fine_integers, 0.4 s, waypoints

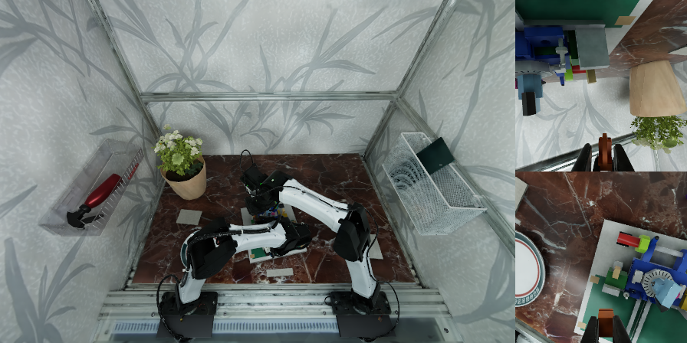R 300 70 164, 20 26 -94, 46 -88 -15, 12. L 268 55 137, 76 43 -49, -42 90 14, 18. Camera -125 54 902, 64 0 -77, 0 -100 -1
30040,6989,16439,-28263,-6582,-3799,1240,26763,5549,13696,-3699,20723,4089,1837

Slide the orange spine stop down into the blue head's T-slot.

30864,5674,18891,-28478,-5469,-5665,0,22011,13716,14965,-3291,20709,3787,1928
